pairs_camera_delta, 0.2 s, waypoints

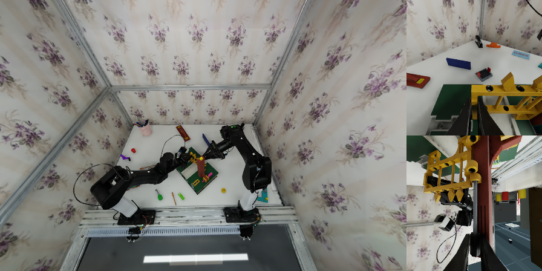R 12 121 734, -83 53 15, 34 71 -62, 14. L -89 137 866, 70 -30 64, 67 57 -47, 7. Camera 883, 0 -65 -76

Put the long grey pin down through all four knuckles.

R: position x=+0 y=+0 z=+0 grip=-14 | L: position x=-4 y=+6 z=+2 rotation rx=+2.0 ry=+1.5 rz=-0.7 grip=-7
